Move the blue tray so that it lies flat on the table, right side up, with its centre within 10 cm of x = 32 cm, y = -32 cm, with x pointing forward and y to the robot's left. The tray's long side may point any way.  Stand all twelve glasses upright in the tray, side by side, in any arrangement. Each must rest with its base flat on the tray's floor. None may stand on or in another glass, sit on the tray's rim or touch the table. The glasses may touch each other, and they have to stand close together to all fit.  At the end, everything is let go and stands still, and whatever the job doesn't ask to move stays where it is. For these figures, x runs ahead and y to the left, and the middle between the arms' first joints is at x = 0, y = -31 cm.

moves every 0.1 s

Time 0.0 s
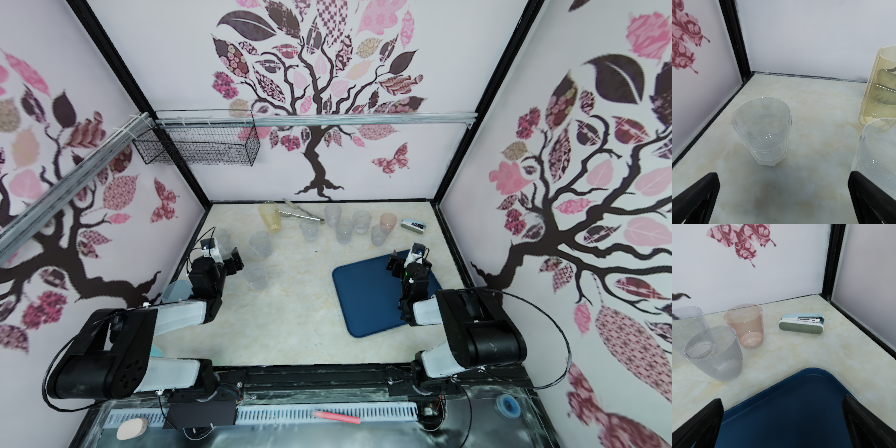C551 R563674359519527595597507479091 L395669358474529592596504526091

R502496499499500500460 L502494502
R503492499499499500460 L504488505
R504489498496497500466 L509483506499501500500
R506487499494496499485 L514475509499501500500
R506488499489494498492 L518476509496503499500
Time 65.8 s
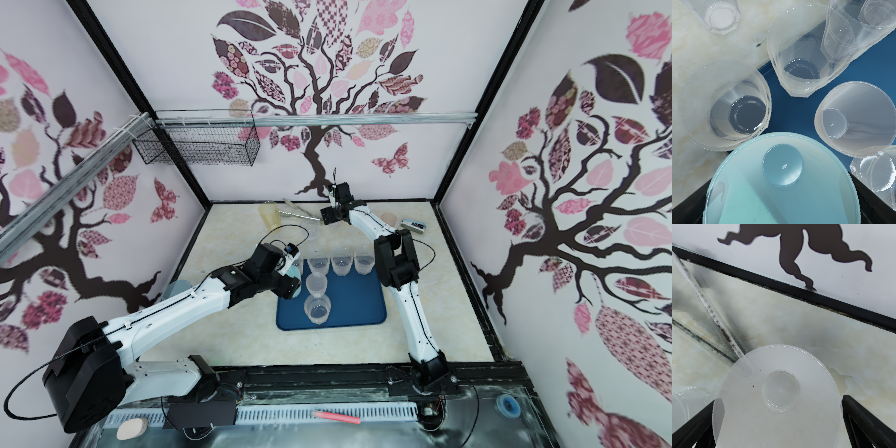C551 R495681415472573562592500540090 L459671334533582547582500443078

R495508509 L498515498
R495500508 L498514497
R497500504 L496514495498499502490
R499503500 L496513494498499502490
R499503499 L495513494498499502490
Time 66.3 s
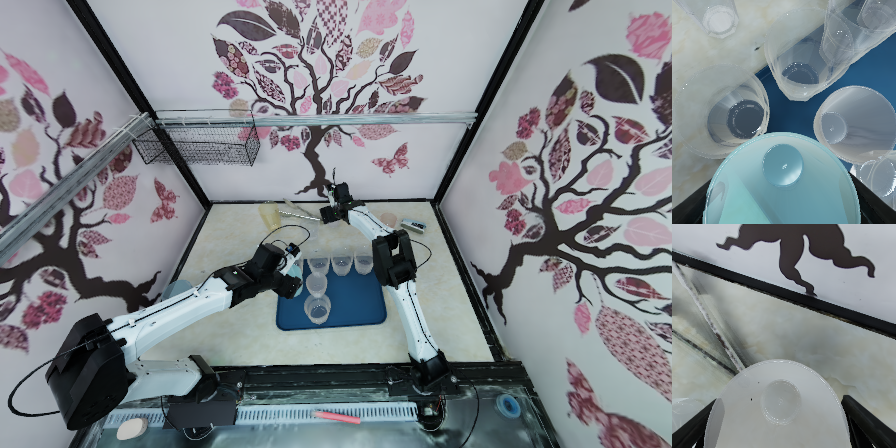C551 R494681418472571564592500540090 L460672335534581548582499443078

R499503499 L494512495497498502490
R499503499 L494510496498498502490
R499503499499500499462 L496505498499499502514
R499502499499500499462 L497503498499499501511
R499501499499500499478 L499501499500499501509
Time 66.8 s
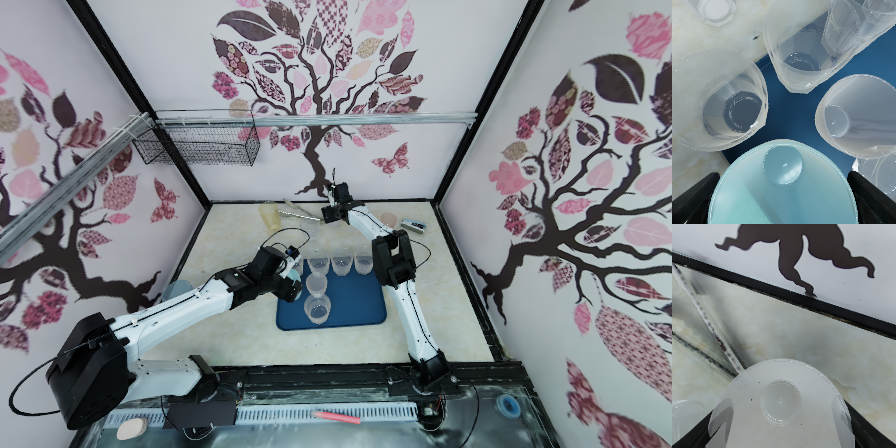C551 R494681418472571564592500540075 L460674334533583546583499444088

R500501497499500500478 L499501499
R500492496499500500478 L496495496
R501482495 L493489493
R506468486 L489477486
R511453477 L486467480
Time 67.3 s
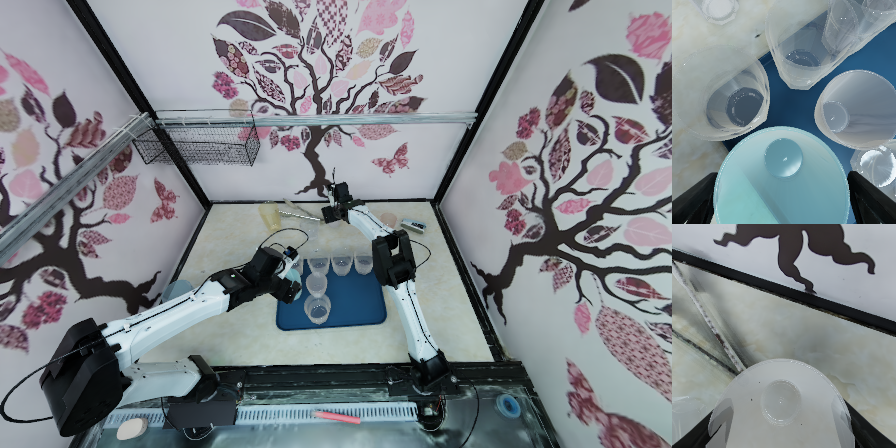C551 R495681416473573562592500540075 L458672332532583547583499444088

R519440463501498500490 L480459490500498500500
R524427455503497501490 L477456502501496500500
R518436468505497502490 L483468506500497500500
R515446473506497502490 L481477510500496501500
R515462472503496501490 L482482512500496501500
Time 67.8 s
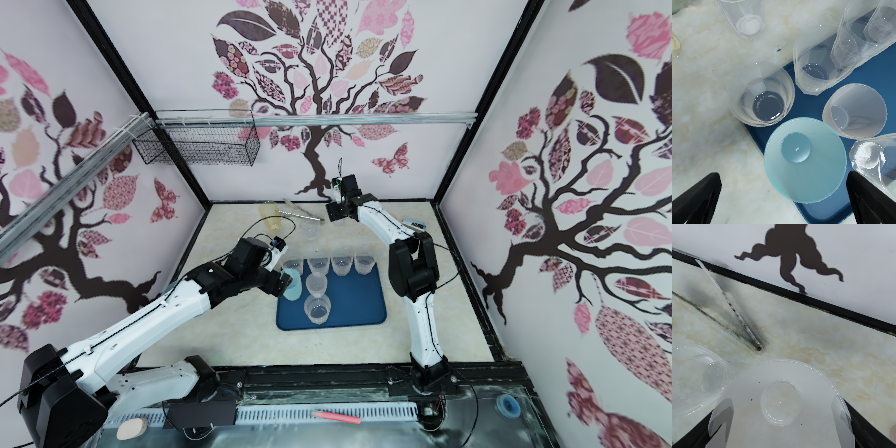C551 R500663403472573563591500541075 L452660333529581550586500450088

R519473463500496500490 L480478518502494500500
R515474473501496501490 L487481515502496500500
R515467471503496502490 L488486518502496500500
R515465468504496502490 L486490522502495500500
R517466459503495502490 L482489529503493500500
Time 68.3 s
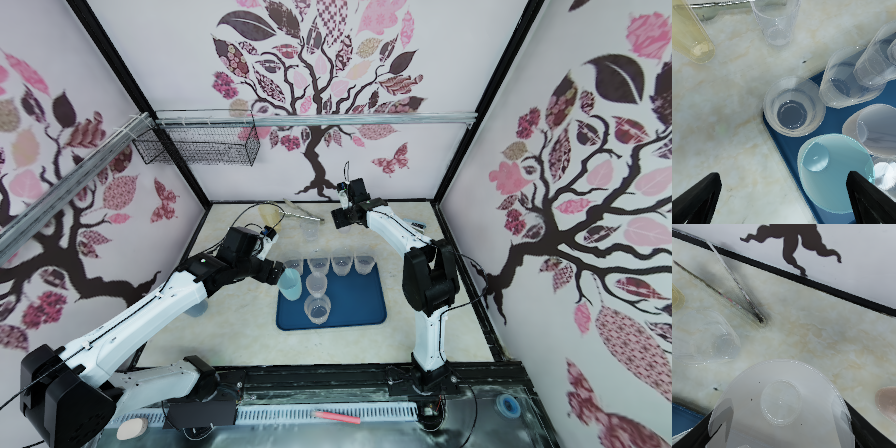C551 R505659391472575560590500543075 L445657340524581554591500459088

R513468470504496502490 L488487523504495499500
R512470469504495502490 L492486526505496499500
R512475465503495502490 L492487530506496498500
R513479455502494501490 L489488537506494498500
R510479466502495502490 L491489529505496498500
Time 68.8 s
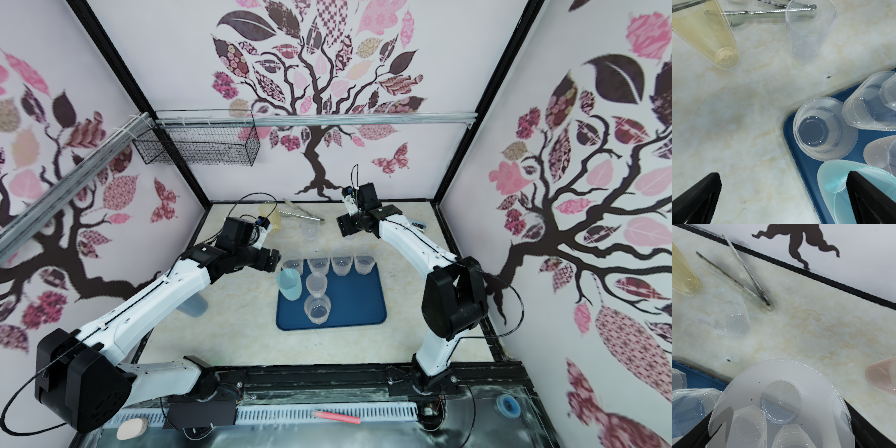C551 R510652378469574560589500546075 L440657349520579557594500467088

R507478465503494502490 L493488529506497498500
R504482461503494502490 L493487532506497498500
R505488451501493501490 L491488539506495498500
R503487463502494501490 L494489531506497499500
R498486462502493502490 L494489530505497499500
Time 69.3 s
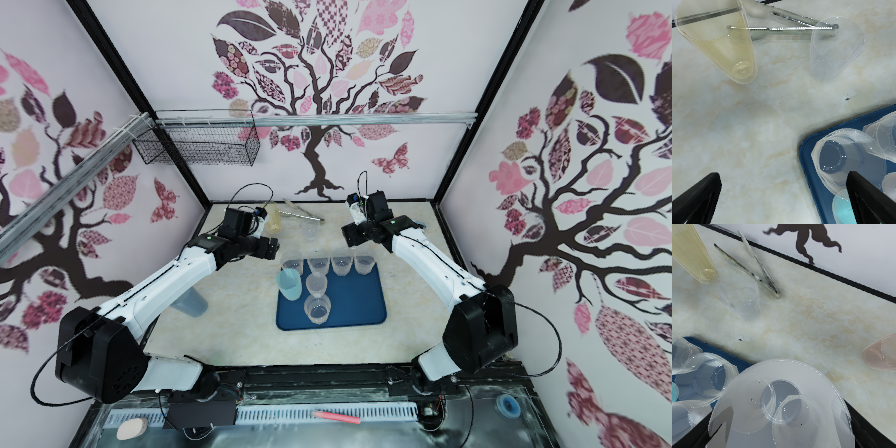C551 R513647366467573560587500548075 L437657359517578561596500473088

R496491458502492502490 L493488532505497499500
R496496449501492501490 L490488540506496499500
R496494460501493501490 L492490531505497499500
R496495462502494502490 L493491530505498499500
R497502461501494501490 L493490532505498499500
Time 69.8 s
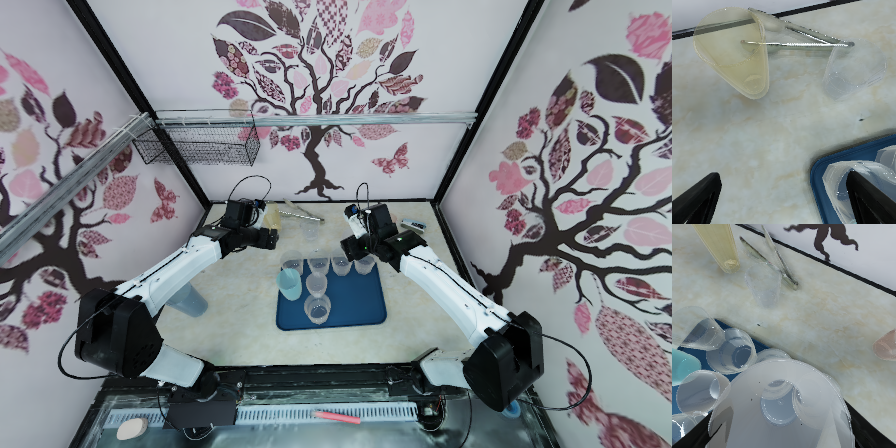C551 R510647352462573558583500555075 L435657370514576563598500478088

R497508452500494501490 L491489539505497498500
R498502465501496501490 L492490531504498499500
R498509471502497502490 L492491530504499499500
R499520474 L492491532504499499500
R497531470501498501490 L491491539504498499500
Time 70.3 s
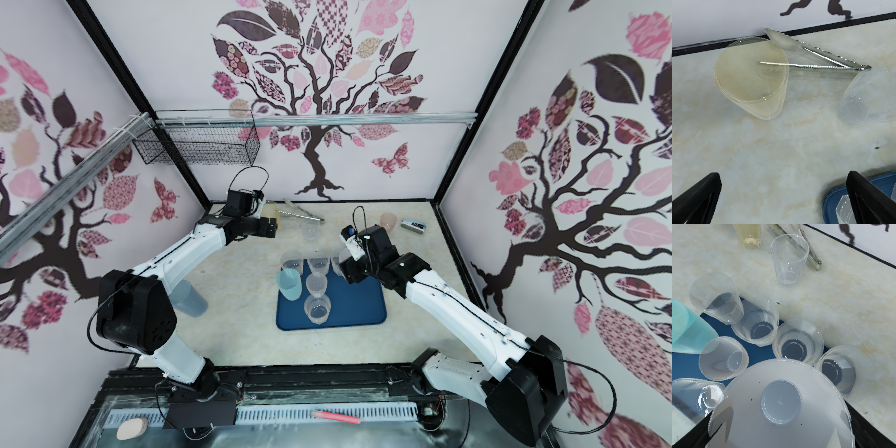C551 R508655337459574553579500561075 L431657381511575565599500483088

R495529480503498502490 L491492539504498499500
R494522494505500504490 L492493534503499499500
R494516503506501504490 L494492528503500499500
R494512505506501504490 L494492524503500499500
R494508505505500504490 L496494518
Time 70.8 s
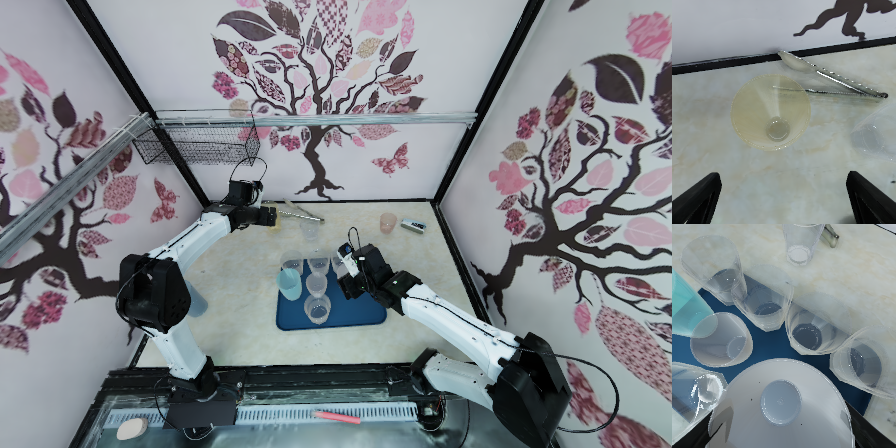C551 R507666333459575552579500562075 L429657392509573568599500486088

R495508504504500504490 L496496515
R496507504504500503490 L497496513
R496507503503500503490 L497496512
R497507503503500502490 L497496511
R497507502503500502490 L497497511
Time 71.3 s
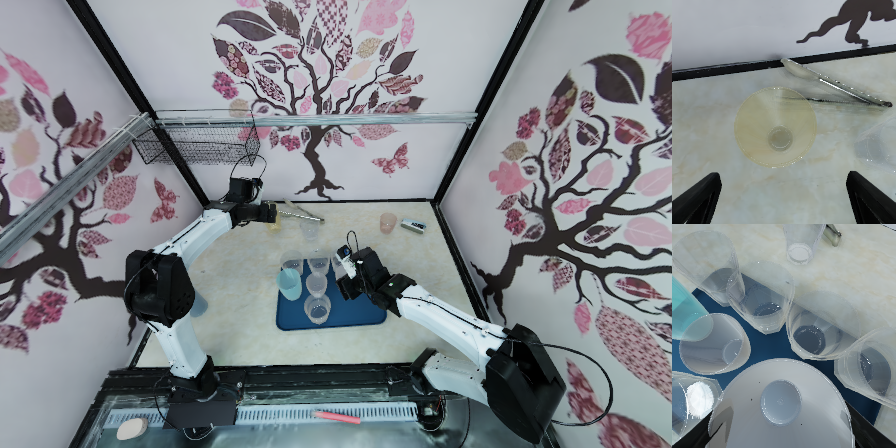C551 R506670334458573553579500562075 L428657396509572569599500487088

R497507502502500502490 L497497511
R498507501502500502490 L496498510
R499504501502500502490 L497498507
R500502500502500502490 L497498504
R500499500502500502490 L498498503
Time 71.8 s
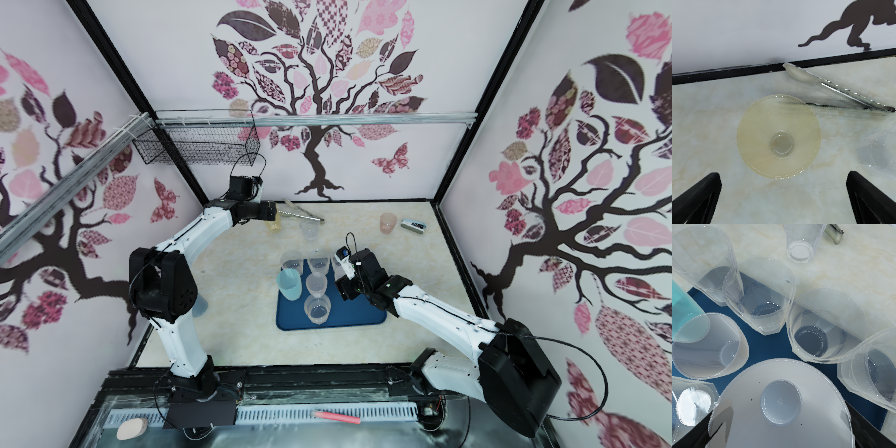C551 R505672335458573554579500562075 L427657398509572569599500487088

L499498503
L499498503
L498498503
L498498503
R500498499
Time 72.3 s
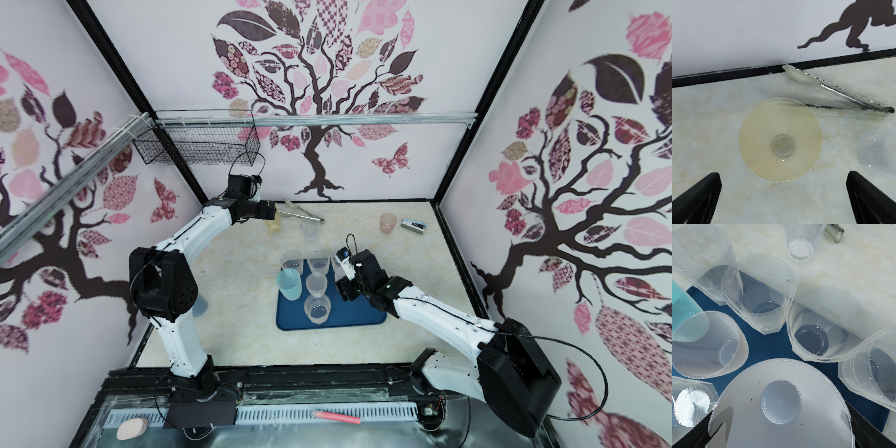C551 R505673335458573554579500562075 L427656399510572569599500486088

R499496500
R499496500
R499496500
hold
hold
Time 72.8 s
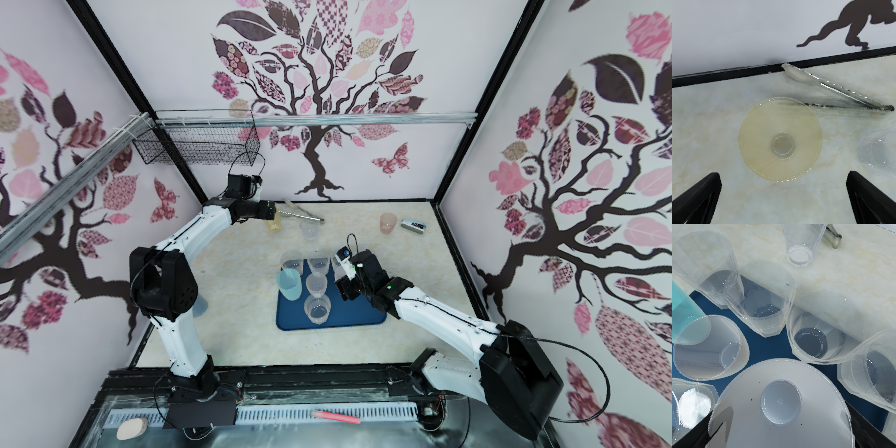C551 R505672335457572555579500561075 L427656399511572568599500485088

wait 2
R498509501 L500511508
R496518504 L500523517
R495522505 L501533524
R494523506 L501537528
R495514505 L501522522
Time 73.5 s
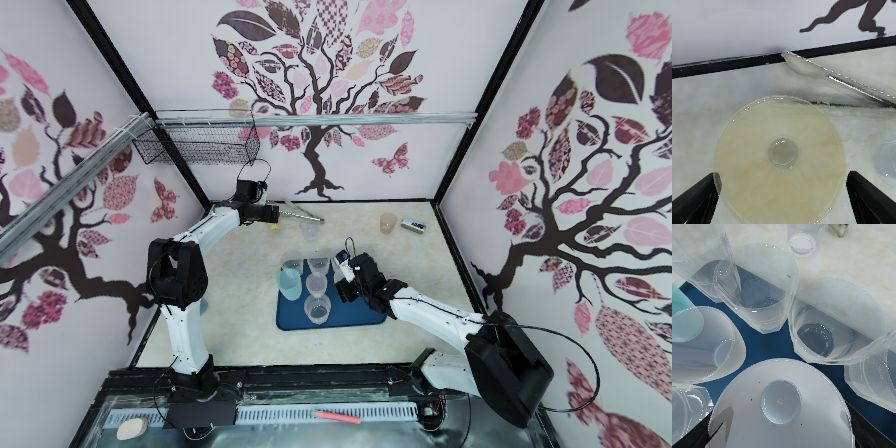C551 R504678336457572554579500562075 L427669404510575565599500485088

R495507505 L501509519505500499500
R496506504 L501501517506500499500
R497507503 L501496515506500499500
R499508502 L500497511504499500500
R500507501 L499498506
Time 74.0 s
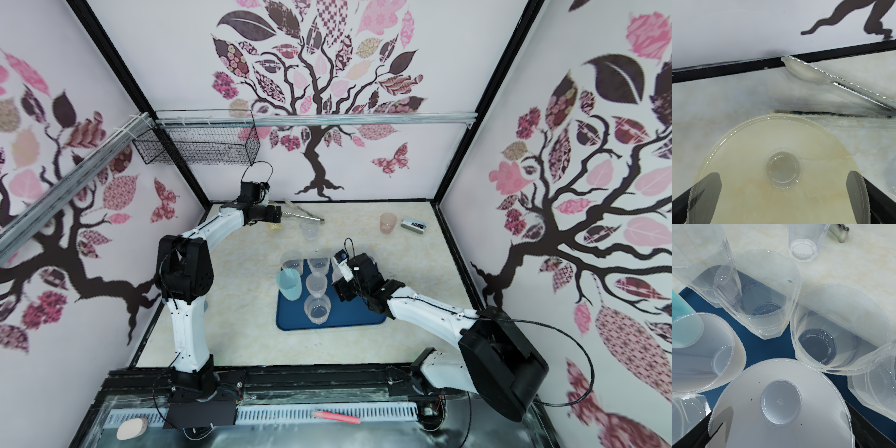C551 R503678337456571556579500562075 L428672409510574567599500485088

R500506501 L499497504
R501507500 L499497503
R501507500 L499497503
R501506500499500499514 L499497503502499500471
R501503500499500499513 L499498502502499500471
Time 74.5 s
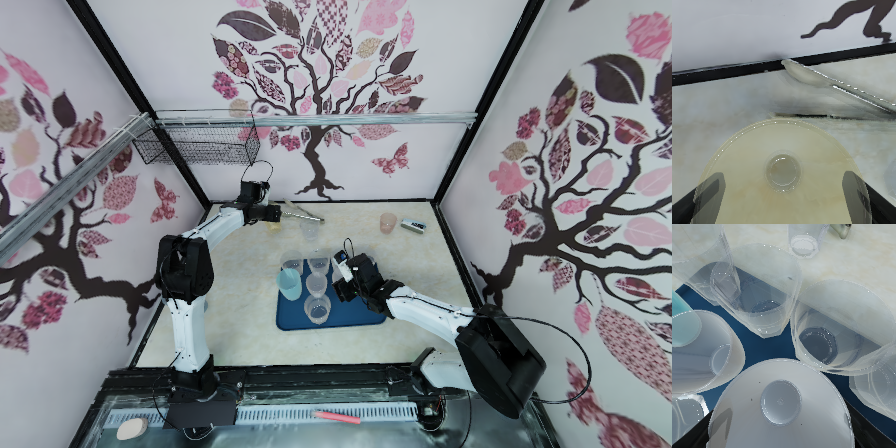C551 R503679337457571555579500562081 L428672409511573567599500485082

R501501500500500499511 L499498501501500500478
L499498501501500500478
R502496498 L499490498501500500478
R504492495 L499482496
R507486492 L501474484501502500490
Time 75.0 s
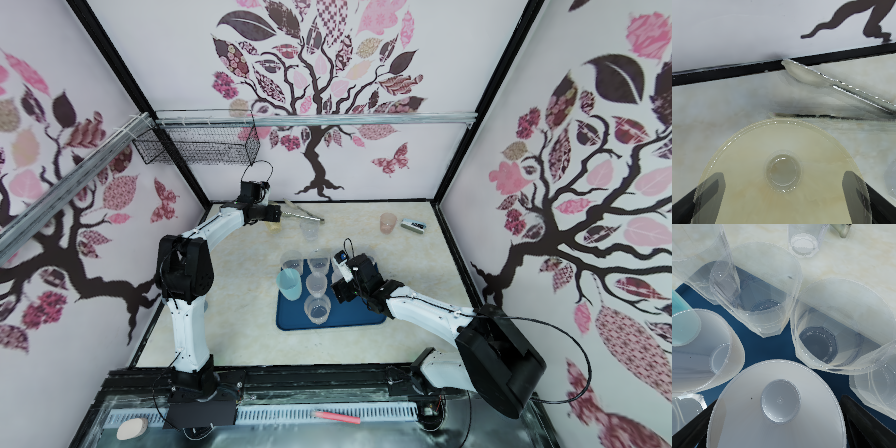C551 R503679336457572555579500562087 L428672409511573567599500485082

R509479489 L503466471501504500490
R509479489 L504464467501504500490
R510479489 L509457463502505500490
R511480489 L515456464503507499490
R511477489 L517462460501508499490
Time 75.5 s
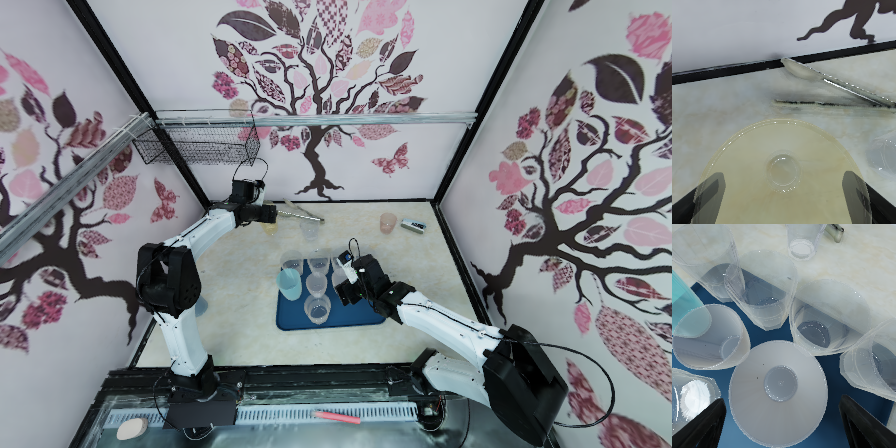C551 R506673332457571555579500562087 L428662400511572568599500483082

R514475496500501499500 L524465458500509499490
R517475502500502500500 L527465457499509500490
R520478506499502499500 L528466457499509500490
R521480508498503499500 L528467458499509500490
R518480508498502499500 L527468458499508500490
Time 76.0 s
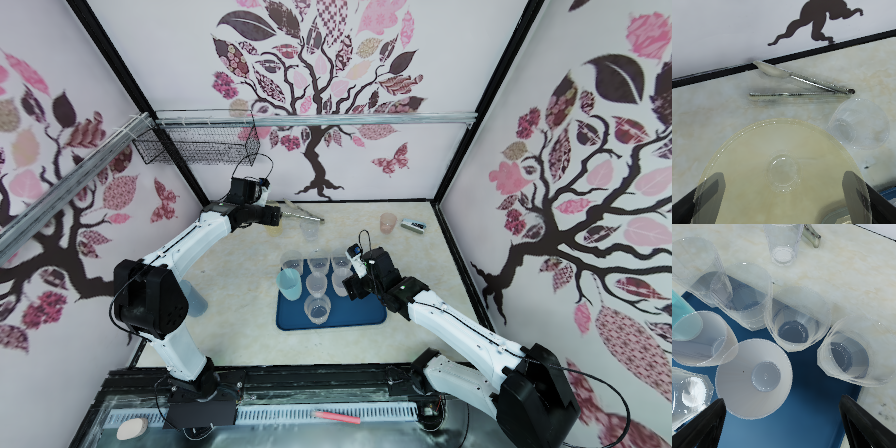C551 R513666335461572557582500557087 L437650388518571568597500474082

R516480508498502500500 L526471459498508500490
R516482509498502500500 L527472460498507500490
R517483511498503500500 L527471460498507500490
R516485512498503499500 L527469462499506500490
R515487513497503499500 L528464463500505499490
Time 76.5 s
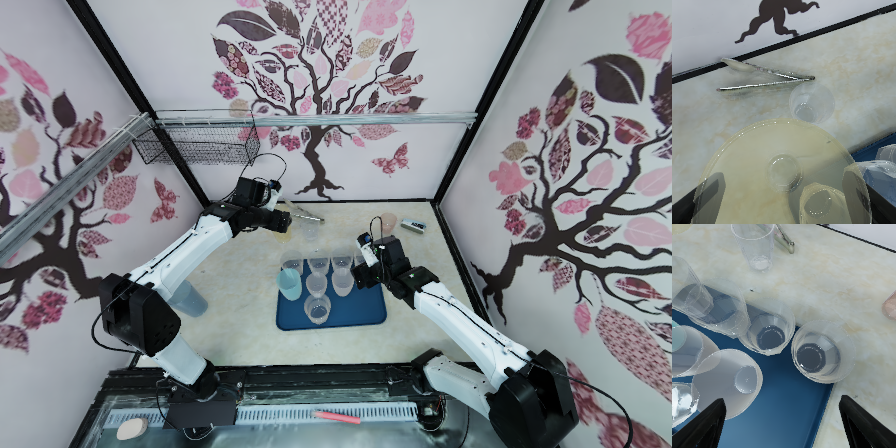C551 R520661341465573559586500550087 L450643376525574563593500464083

R515488514497504499500 L528460465502504499490
R515489514497504499500 L527458466502504499490
R514490515497505499500 L526460466502504499490
R514491516497505500500 L525462466501503499490
R514491517497505500500 L525465466501503499490
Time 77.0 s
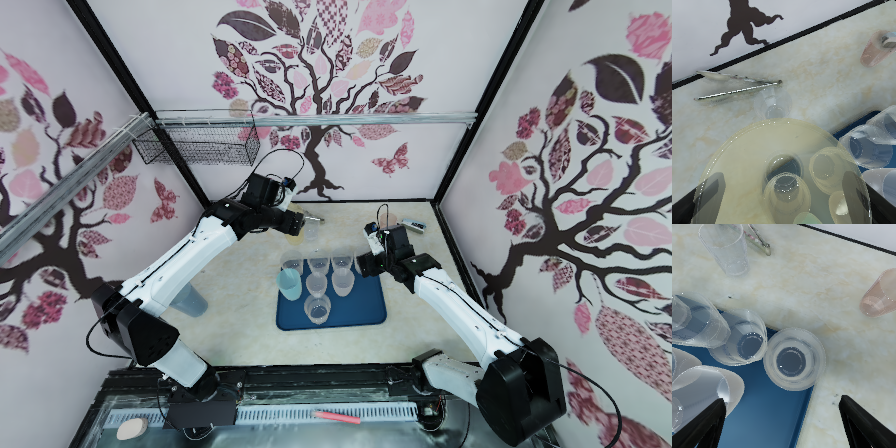C551 R526659348472575560591501542087 L464633366530573562590500456083

R514493518497506500500 L525466465501503499490
R513493519497506500500 L526468465500503499490
R512494519497506500500 L525470466500503500490
R513495520497507500500 L525473467500503500490
R514496521498508500500 L526480468499503501490
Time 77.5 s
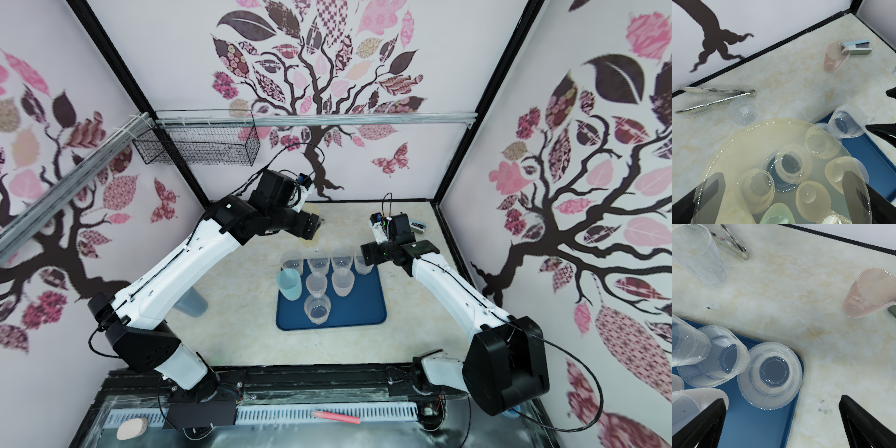C551 R531659356477577559594501535087 L477620355537570561586499449083

R514497521498508500500 L526488470498503502490
R515498521498508500500 L527492470497503503490
R515497522498508499500 L527493469497503502490
R515496523499508499500 L527492469498503502490
R515497522499508499500 L526494467498504502490
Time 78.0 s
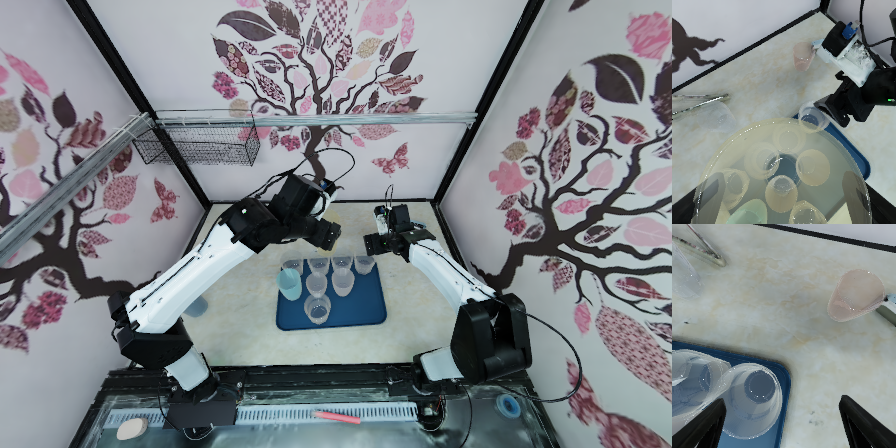C551 R535661365482579559596501527087 L492616344542571557581499441083

R516499522498508500500 L526496467499504502490
R516499522498508500500 L525499467499504502490
R516500523499508500500 L523505466499504502490
R516500521499507499500 L521508466499504502490
R516500521499507499500 L520511466500504501490
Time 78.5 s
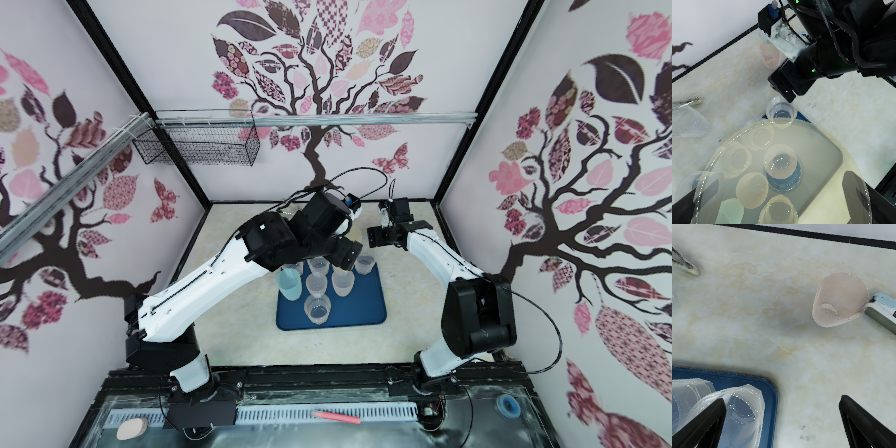C551 R539664373487581558598501519087 L505617331547572552575500434083

R516499523499507499500 L516521468500504501490
R517499524499507499500 L513526468500504501490
R517500522499506500500 L508521470501504499490
R517502521499506500500 L504513473503503495490
R517503520498506500500 L501510476504503493490
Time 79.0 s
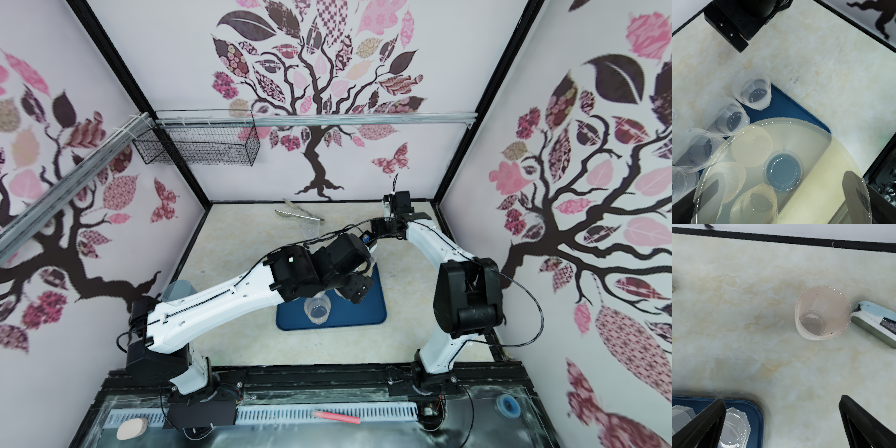C551 R544666382492581558599501513087 L511634318545577545568502427083

R516502521498506499500 L499512478504502492490
R516502521499505499500 L498517483504502493490
R517503519498505499500 L497521486504502493490
R518504518498505499500 L497523489504502493490
R518504518498505499500 L497520493504501493490
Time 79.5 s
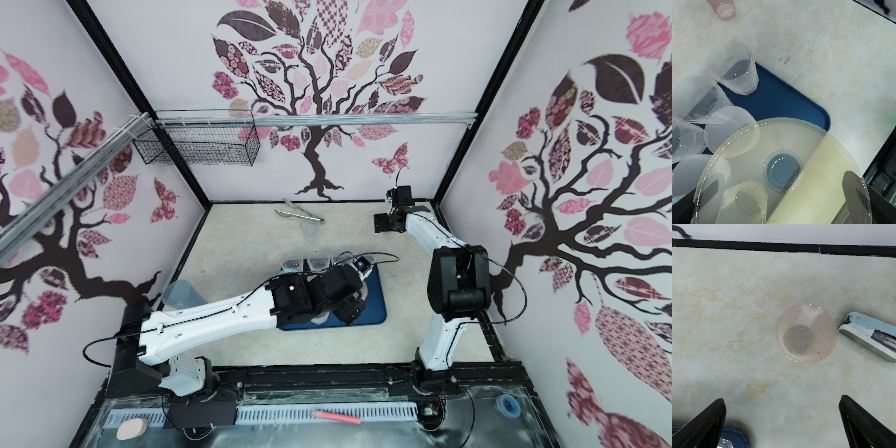C551 R549668390495582558600500508087 L508651312547577543565502424083

R516503516498504500500 L498514497504500493490
R514503513498504500500 L499508499504500493490
R512502510498503500500 L499503499504500493490
R509501506498503500500 L499498499504500494490
R508501505 L499496500503499494490
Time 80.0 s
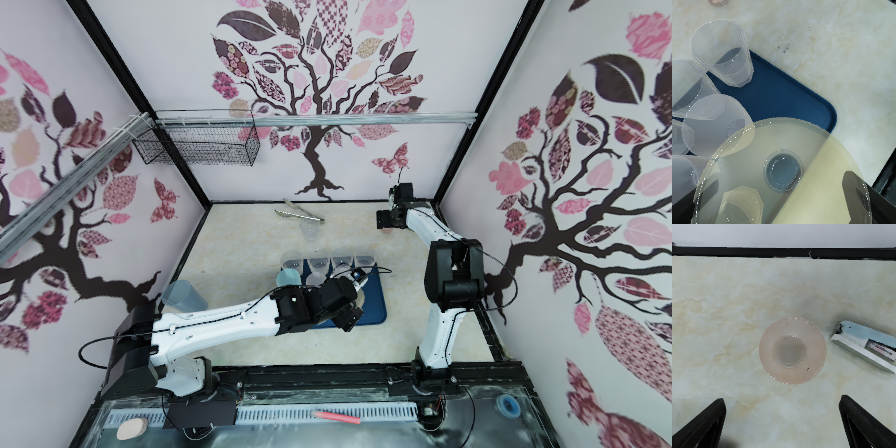C551 R552670395497582557600500505087 L508660312549575543565501424083

R508501504 L498495501503499495490
R508501504 L497496501503499496490
R509501504 L495498500502500497490
R508501504 L495498500502500497490
R508501504 L495499500502500498490
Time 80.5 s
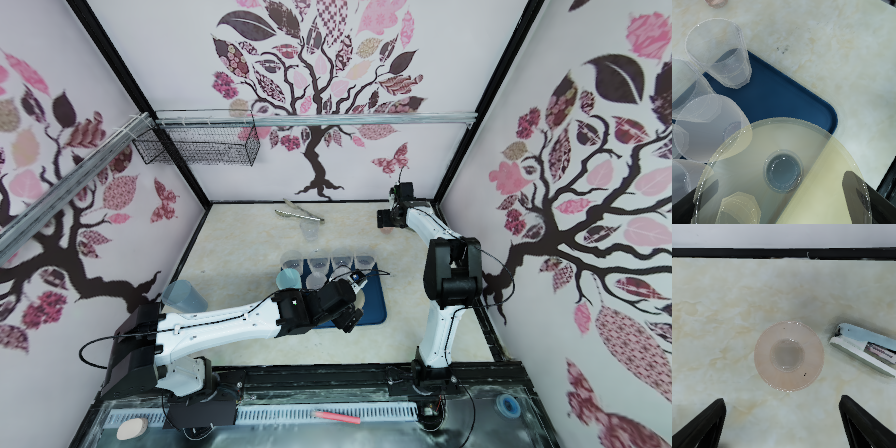C551 R553671397497582557600500504087 L508663312551574544565500424083

R507501504 L496498500
R506500503 L496496500
R506499502 L496495500
R506498501 L495495500
R505498501 L495495500
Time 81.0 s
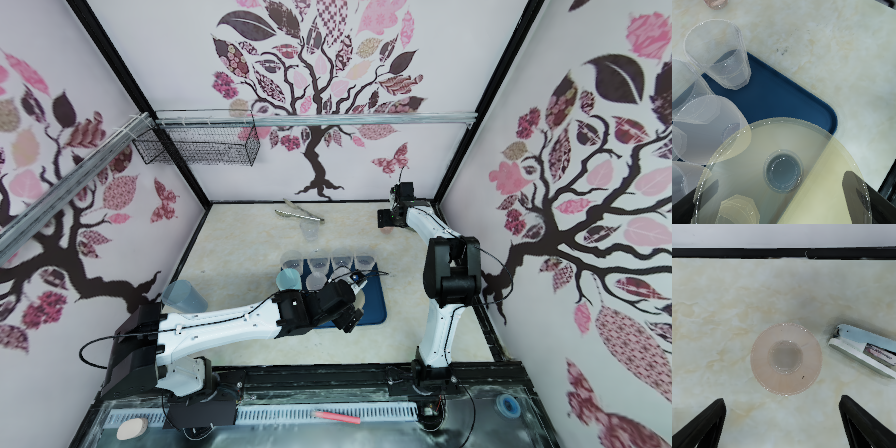C551 R554672398498582557600500504087 L509663312552573544565500424083

R504498501 L494496500
R502500499 L494496499
R501502498 L495495500
R500502498 L497493500
L498494501
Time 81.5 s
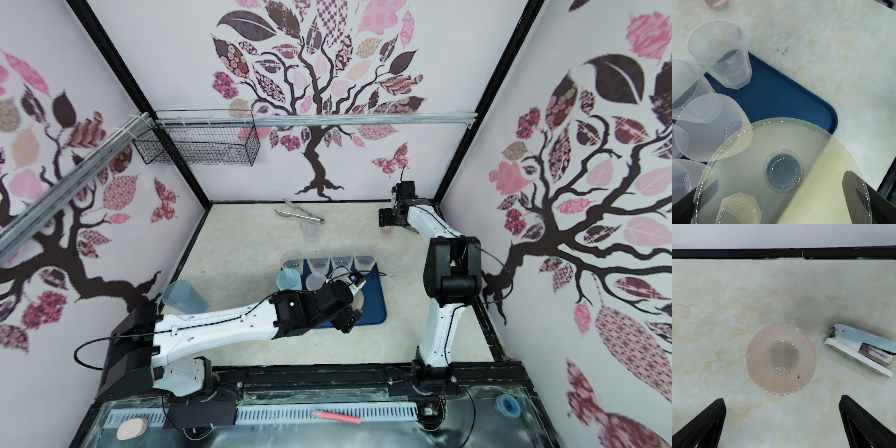C551 R555671398498583556600500503087 L508662312552572545565500424083

L498498501
hold
L499502500
hold
hold
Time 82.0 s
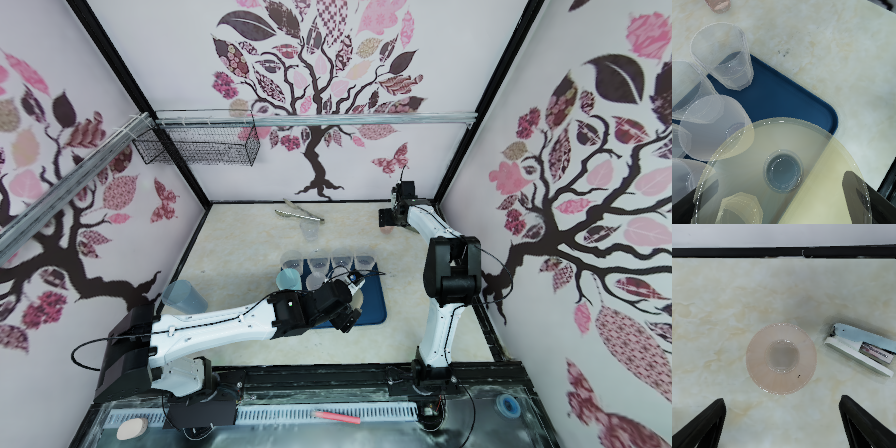C551 R555671398498583556600500503087 L507662312552572545565500424083

hold
hold
R500511508 L500510502
R499523515 L500519505
R499533524 L500522506
R499535528 L502521507
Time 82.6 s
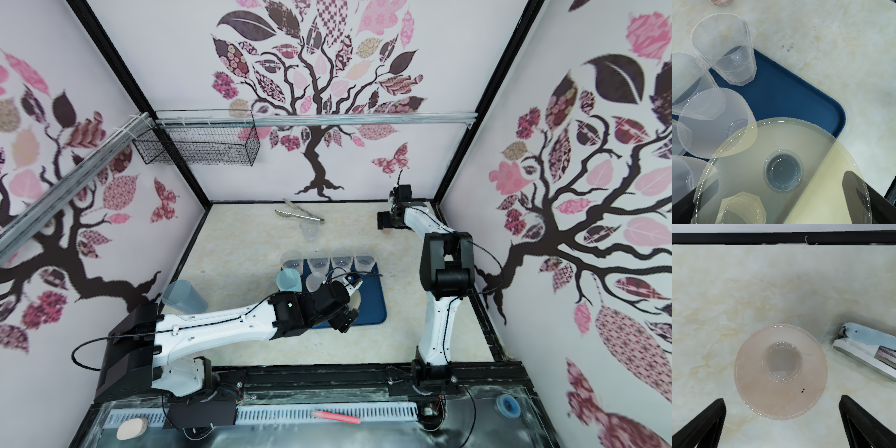C551 R555681401498585553600500503087 L506665313552572546566501425083

R499519524503499500500 L505516505
R499508521505499500500 L506514503
R499501520506500500500 L505513502
R499497517506500500500 L504512501
R500498512504500500500 L504512501
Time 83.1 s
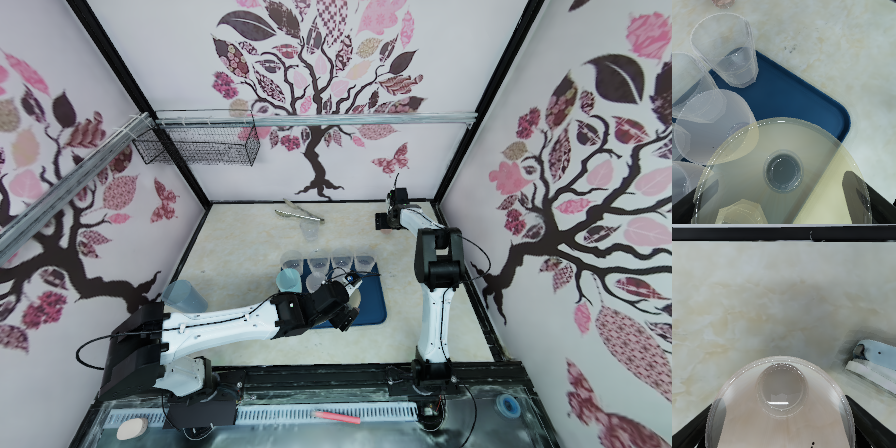C551 R555687406498584554600500503087 L506667314552571547566501425083

R500497506 L503511500
R500495506 L503511499
R500495506 L503511499
R500495506503500500500 L503511499
R500496505502500500462 L502509499498501501514
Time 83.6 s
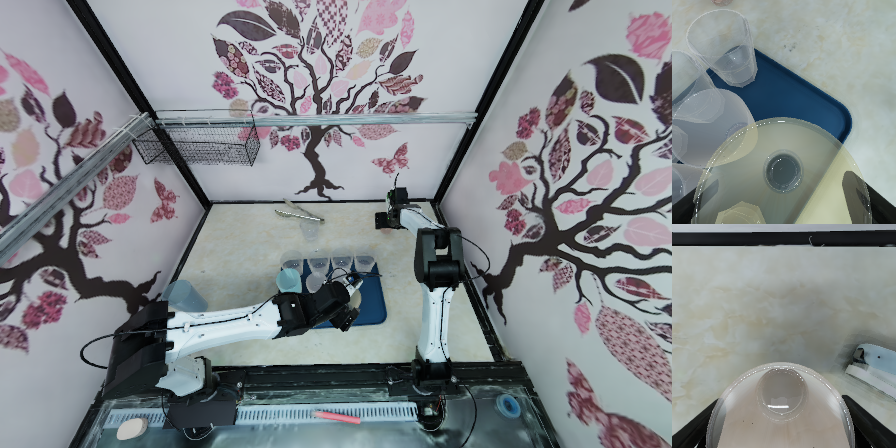C551 R554687407498583555600500503080 L507669314552572546566501425083

R500498503501500500462 L502505499498501500509
R500498501501500500477 L501501499499501499507
R500499500501500500477
R500493500501500500477 L495494494
R500487500 L490487491
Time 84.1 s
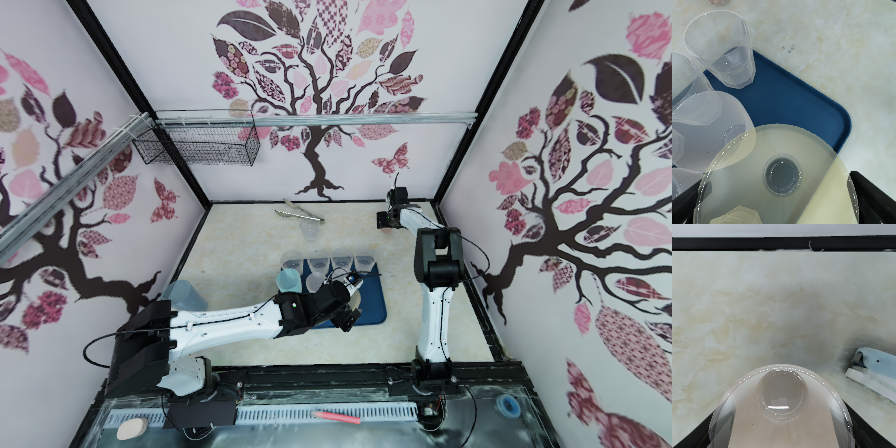C551 R554687408498583556600500503073 L507669315553571546566500425089

R501482492500499500490 L483476486
R501476485500498500490 L478464481
R501475482 L478465482
R501471476501496500490 L471470485499497502500
R500469473501495500490 L464476488498494503500
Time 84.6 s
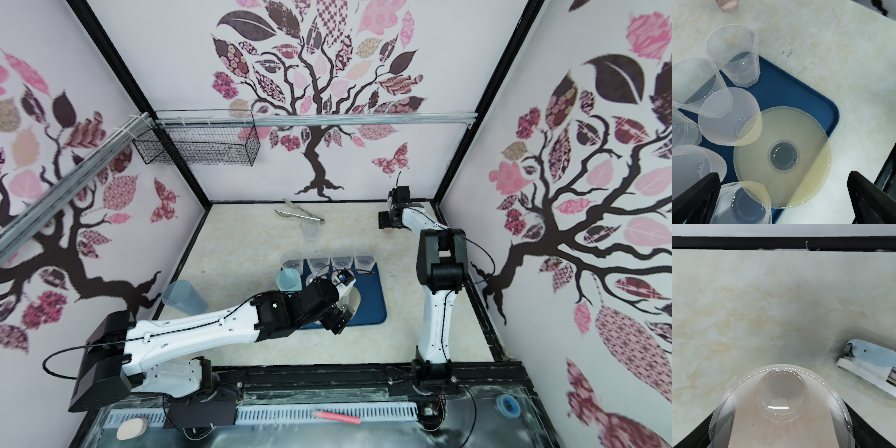C551 R556683404498583555600499504073 L501658311554571546565499424089

R499471470501493500490 L458477490498491503500
R498472468501493501490 L452480492498486503500
R498473465500492501490 L447487494497482503500
R497476468500493501490 L450496496496482505500
R497476466500492501490 L448501496496479505500
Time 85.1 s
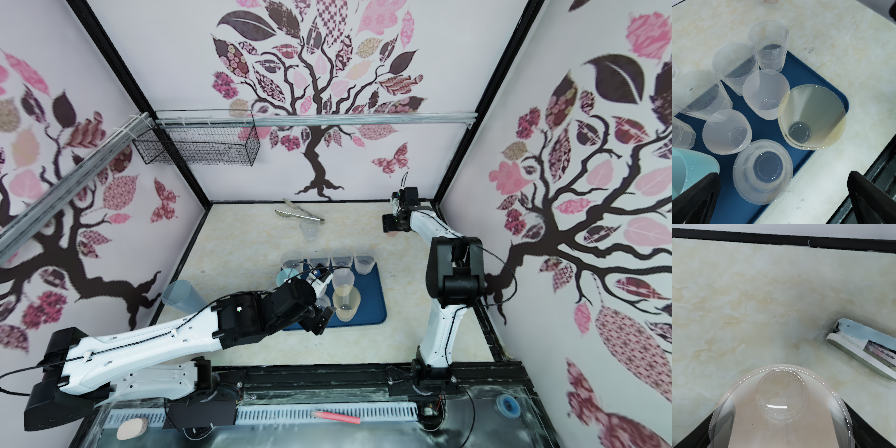C551 R556675395495583556599499510073 L487650308548571551575497434089

R496477462500491501490 L446501497496477505500
R496482466499492501490 L454502497497480504500
R495481464500491501490 L453501496497479504500
R494482462500490501490 L450502496497477504500
R494486465499491501490 L456503496498480504500
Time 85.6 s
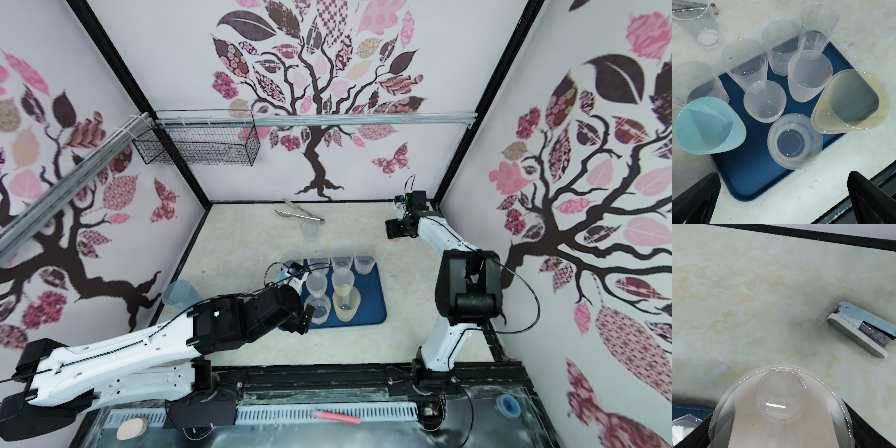C551 R556670384490583555598499518073 L472649307535574557588495453089

R494485465500491501490 L452503496498479504500
R493485463500490501490 L449503496498478504500
R493489464499491501490 L454504496498481505500
R492488464499491501490 L450503496498480505500
R490489463499490502490 L447504496498479505500
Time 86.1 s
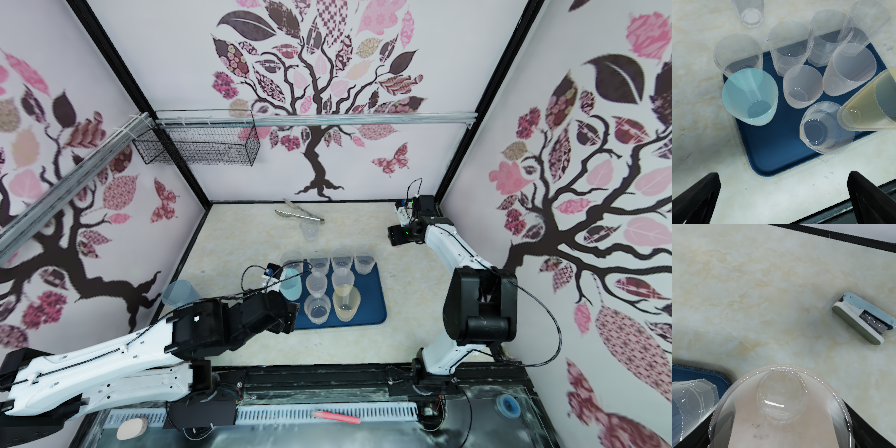C551 R556666374486582555596498527073 L460649306523577560596494472089

R490493463498491502490 L449504497499480505500
R489493462498490502490 L444504498499479505500
R488493462499490502490 L442504498499479505500
R487494462499490502490 L442505498499480505500
R486495462498490502490 L441504498498480506500
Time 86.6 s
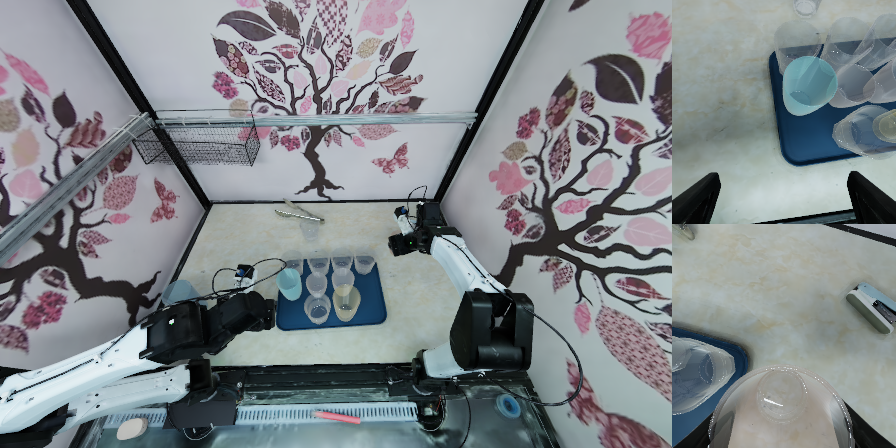C551 R553663363481582554593499536073 L443650305509579561600493494089

R485495463498490501490 L440504498498481506500
R483497463498490501490 L440505497498481507500
R480499461498490502490 L440506496497483506500
R478500461498490502490 L441506496497485506500
R476501462498489502490 L446507495496487506500
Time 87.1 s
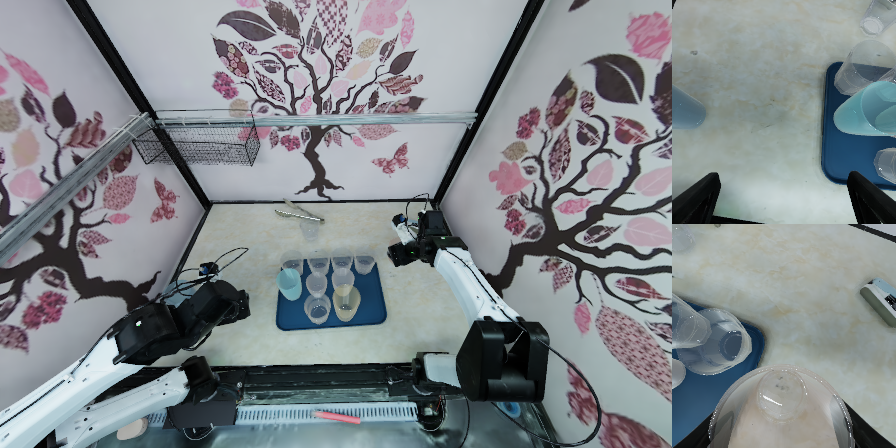C551 R550661353477582552590498543073 L422651307493579561598492521089

R473502461498489502490 L450508494495491506500
R471504459497489502490 L453508494494493506500
R475504465497491502490 L467508494494497505500
R474508466497491502490 L472506496495500504500
R472512466497491502490 L472505498496500503500
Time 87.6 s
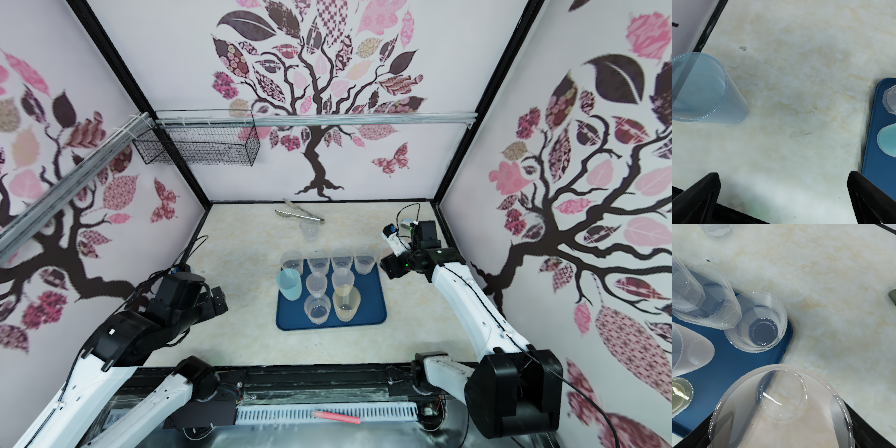C551 R541662343471582549585498553073 L405653307481581556593497536089

R467520467497491502490 L462505500497496502500
R468523472498493502490 L463505501497498502500
R479517483500497501490 L479503502498503501500
R487515492 L485503504499505501500
R492512498502502501490 L487503506498505500500
